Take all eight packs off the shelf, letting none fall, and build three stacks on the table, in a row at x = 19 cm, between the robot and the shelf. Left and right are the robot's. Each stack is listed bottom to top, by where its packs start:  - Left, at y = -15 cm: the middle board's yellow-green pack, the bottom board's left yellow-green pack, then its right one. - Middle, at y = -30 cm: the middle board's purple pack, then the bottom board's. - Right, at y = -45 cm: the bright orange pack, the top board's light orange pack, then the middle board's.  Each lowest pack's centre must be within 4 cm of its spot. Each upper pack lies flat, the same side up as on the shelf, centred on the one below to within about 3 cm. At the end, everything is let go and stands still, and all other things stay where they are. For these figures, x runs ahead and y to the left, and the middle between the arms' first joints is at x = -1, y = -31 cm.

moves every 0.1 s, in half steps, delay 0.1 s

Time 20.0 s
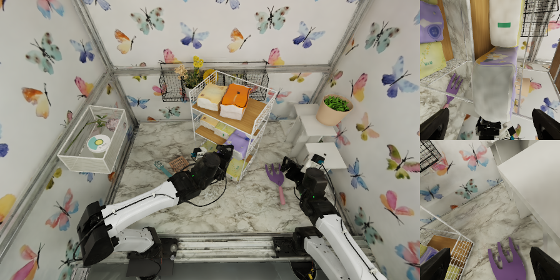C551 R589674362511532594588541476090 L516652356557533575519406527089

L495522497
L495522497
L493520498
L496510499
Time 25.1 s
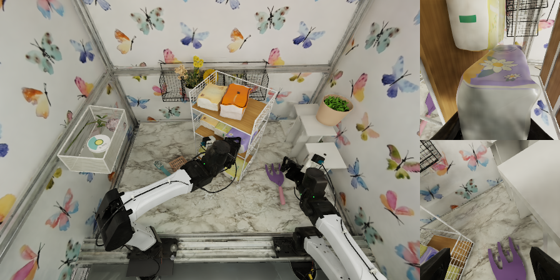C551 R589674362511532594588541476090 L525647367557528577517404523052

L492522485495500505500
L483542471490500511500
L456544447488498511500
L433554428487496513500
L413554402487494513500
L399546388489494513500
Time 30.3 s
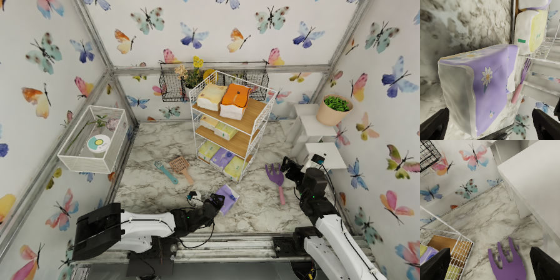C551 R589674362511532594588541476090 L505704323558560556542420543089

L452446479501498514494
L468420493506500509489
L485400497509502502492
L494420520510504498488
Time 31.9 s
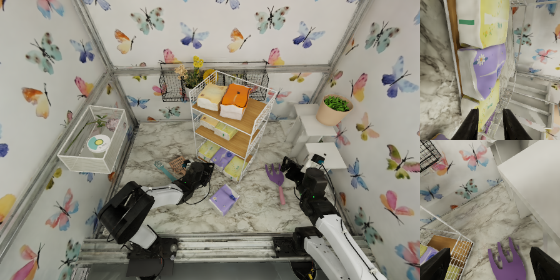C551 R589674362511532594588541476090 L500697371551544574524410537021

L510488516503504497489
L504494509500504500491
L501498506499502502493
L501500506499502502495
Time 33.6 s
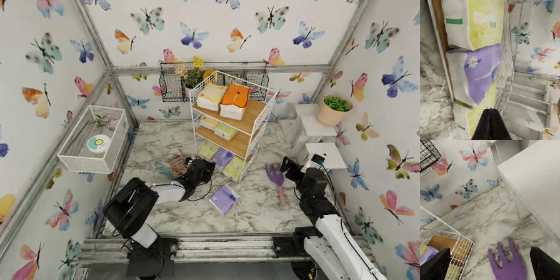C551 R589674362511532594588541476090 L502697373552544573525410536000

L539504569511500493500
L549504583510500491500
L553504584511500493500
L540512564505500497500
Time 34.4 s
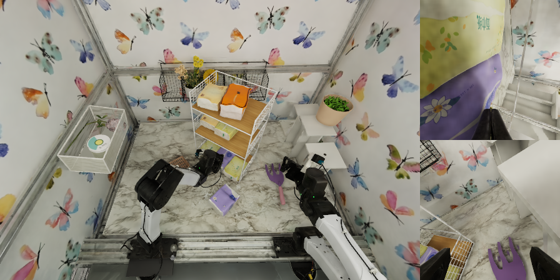C551 R589674362511532594588541476090 L512706390552546572526411538000

L456630445459498528500
L456634445458498531500
L455646443455498534500
L458646444454500532500
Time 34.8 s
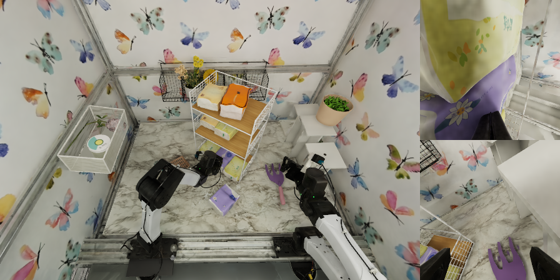C551 R589674362511532594588541476090 L512708390551548571527412540000

L455648443454500532500
L443648423454500532500
L431648410455498534500
L418650388453498534500
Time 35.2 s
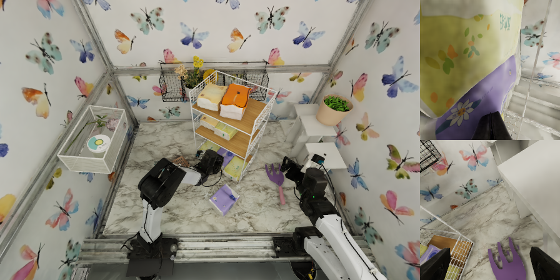C551 R589674362511532594588541476090 L513708391551547572527412539000

L406652372449498537500
L405650371447500537500
L411652375448500539500
L426642398451500536500
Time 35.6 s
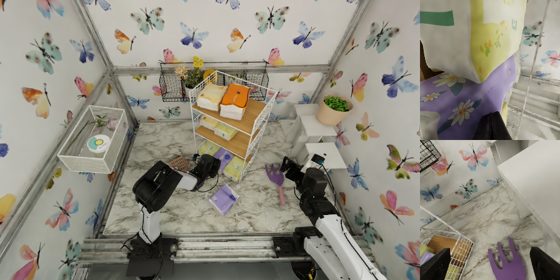C551 R589674362511532594588541476090 L508708384552546572526411538000

L439628416455498534500
L457590440465498525500
L469552458474498519500
L481514474486498510500
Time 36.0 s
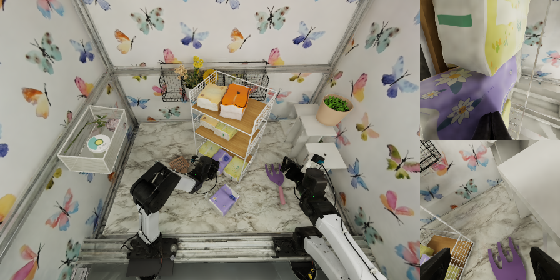C551 R589674362511532594588541476090 L507708383551548572527412539000

L494476491497498503500
L503458503505498497500
L509438512510498491500
L497444497512498491508
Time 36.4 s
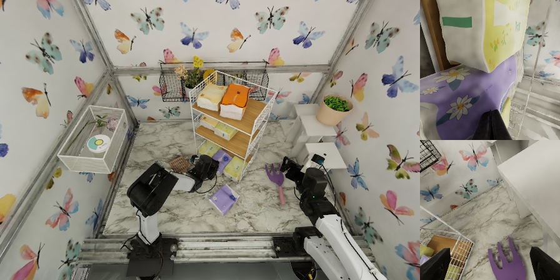C551 R589674362511532594588541476090 L507707383551549571528413540000

L482452478512496491508
L460460444512496491518
L444468421512494491514
L443458417516494488520
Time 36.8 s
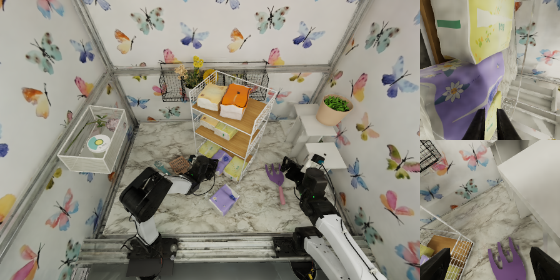C551 R589674362511532594588541476090 L503702378552546573526411538015

L452442427521494485513
L475452455522496482525
L491470478522496480519
L504518499515496486535
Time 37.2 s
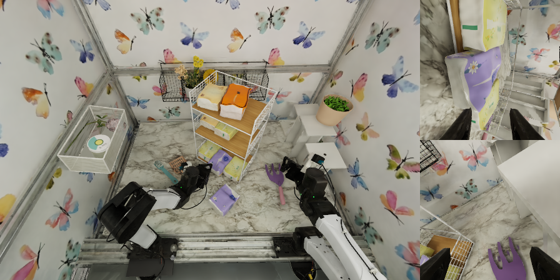C551 R589674362511532594588541476090 L496697368553536577520407530050

L508558506508496490526
L505572503501498498522
L500560498498498499510
L500516498503498495505
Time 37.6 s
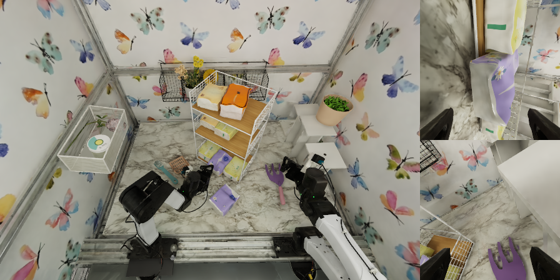C551 R589674362511532594588541476090 L496711368552540576522408533084

L500496498507498494500
L499490496505498495500
L497494495503498495500
L496498493
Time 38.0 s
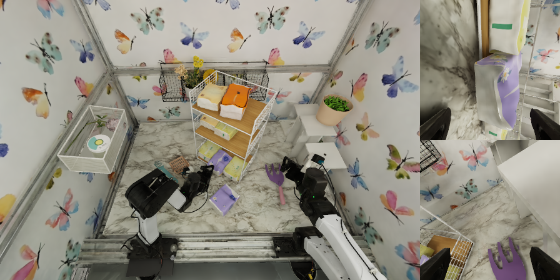C551 R589674362511532594588541476090 L497711369552538576521407531085

L496498493
L496500493
L497502495
hold
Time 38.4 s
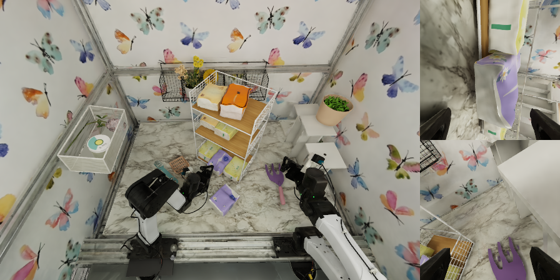C551 R589674362511532594588541476090 L496711368552537577520407531085

hold
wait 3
L506506507497500503500
L512512516495500505500
L522512530495500505500
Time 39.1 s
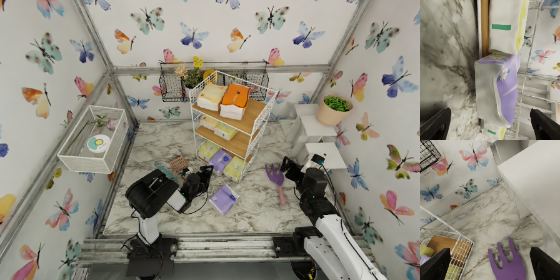C551 R589674362511532594588541476090 L496711368552536577519407531085

L530510540
L531508544
L531508544
L525506537497500503500
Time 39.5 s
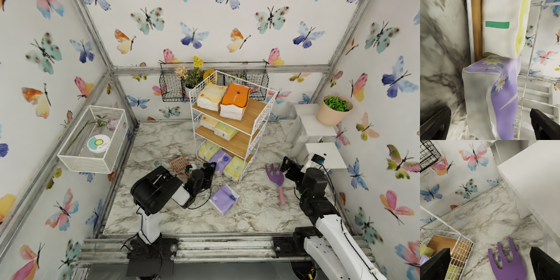C551 R589674362511532594588541476090 L501711375552537577520407531085

L520504532498500500500
L511504520
L505506511
L502498508499500502494
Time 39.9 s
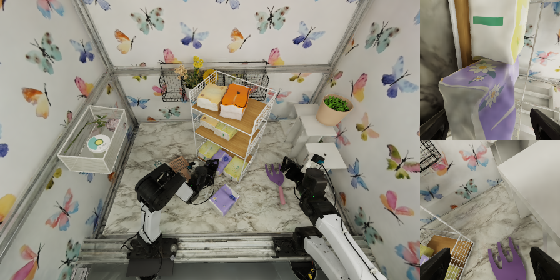C551 R589674362511532594588541476090 L504711378552537577519407531085

L502492510500500500494
L502488510500500500488
L502484510502500500488
L502480510502500500488
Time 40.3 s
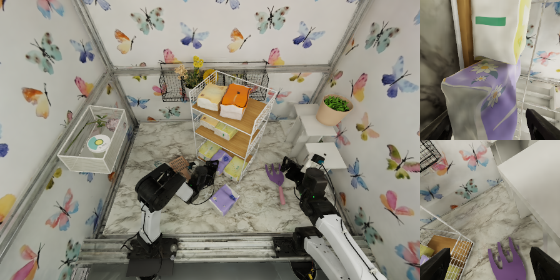C551 R589674362511532594588541476090 L504712378552537577520407532072

L502476510502500500488
L505468511505500497488
L505458513509500494488
L507442513512500491488
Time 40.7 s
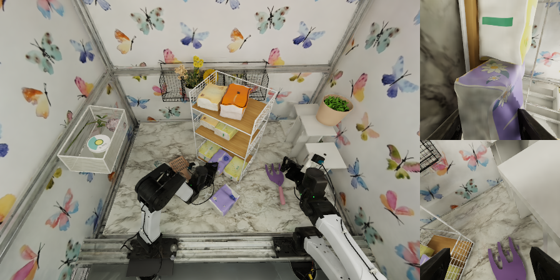C551 R589674362511532594588541476090 L503712377551539576521408533052

L508428515516500490488
L505428513516500490488
L505436511514500490488
L504452509511500493488
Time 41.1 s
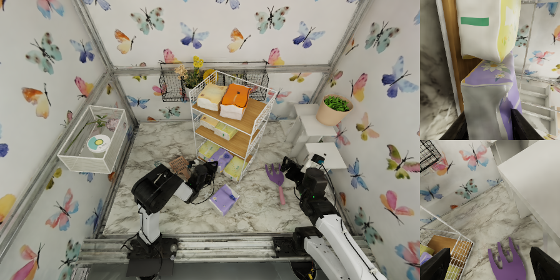C551 R589674362511532594588541476090 L504707378552535578518406530039

L504460509509500496488
L502464510509500496488
L502464510509500496494
L502464508509500496494
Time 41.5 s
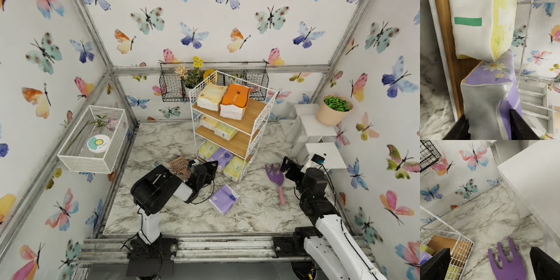C551 R589674362511532594588541476090 L504707378553534578518406529036

L502464510509500496494
L502468508507500496504
L502476508505500497500
L501486506
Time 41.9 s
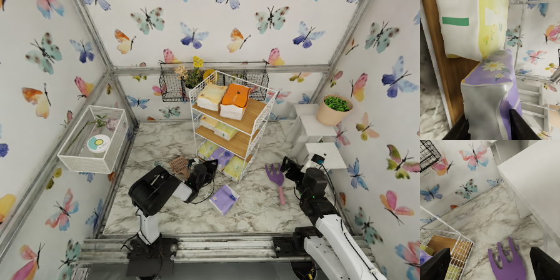C551 R589674362511532594588541476090 L504703379553531579516405527037

L503492505
L503494503
L503494503
L503496503
hold
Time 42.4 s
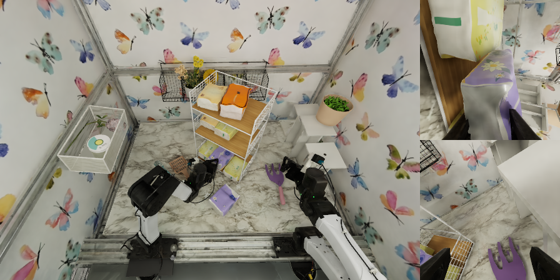C551 R589674362511532594588541476090 L504702379553530579516405526036

hold
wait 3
L490510482497500503500
L480516468495500505500
L458520438492500508500
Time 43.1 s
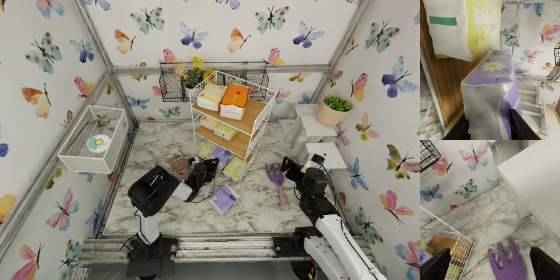C551 R589674362511532594588541476090 L504701378553530579516405525036

L443522415486498512500
L427514392486498512500
L420508381486496510500
L419510386486494510500
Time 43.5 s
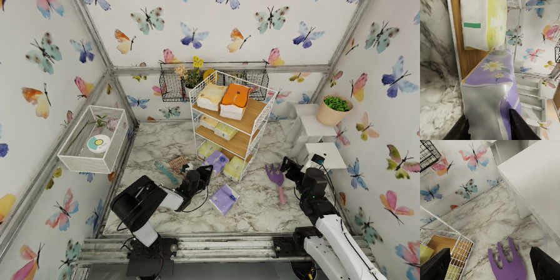C551 R589674362511532594588541476090 L496700366553533578518406528036

L421520393484492510500
L444516402488490509500
L460516403490490511500
L508496405497496505500
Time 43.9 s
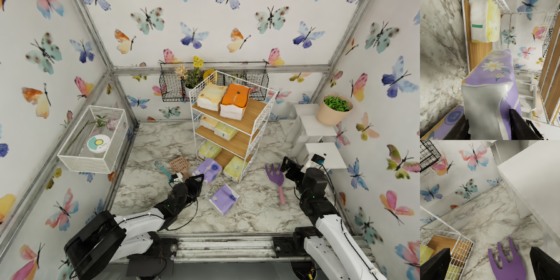C551 R589674362511532594588541476090 L487692349553530579516405525036

L539480413502498501500
L560484418502502501500
L569476426503502497500
L553494448504500491500
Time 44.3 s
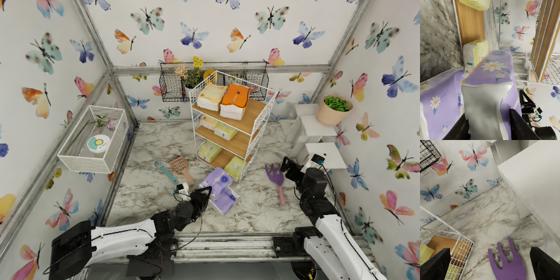C551 R589674362511532594588541476090 L498686332562525574516403520036

L536518463503498487500
L519540485501494487500
L509550496501494487500
L500556500499496496500
